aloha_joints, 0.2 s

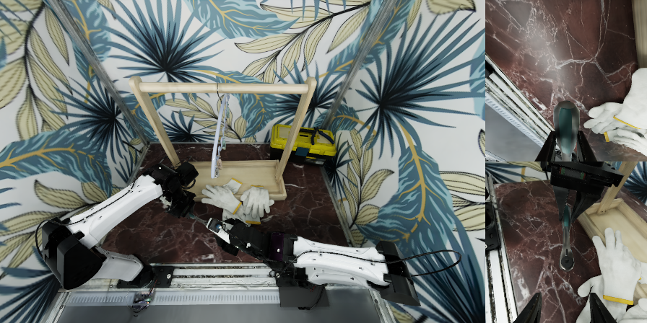R joints 76 60 40 -15 14 -3, 127 9 187, 43 71 -56, 90 -41 16, 45. L joints -33 87 76 -80 10 -99, 199 145 150, -13 -12 -98, 91 -42 -7, 20. Camera -40 -60 796, 62 -2 -78, -1 -100 2
[-0.573, 1.520, 1.326, -1.398, 0.169, -1.722, 0.22, 1.320, 1.050, 0.706, -0.257, 0.240, -0.050, 0.50]

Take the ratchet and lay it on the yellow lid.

[-0.573, 1.520, 1.326, -1.398, 0.169, -1.722, 0.00, 1.292, 1.154, 0.701, -0.146, 0.215, -0.076, 0.50]
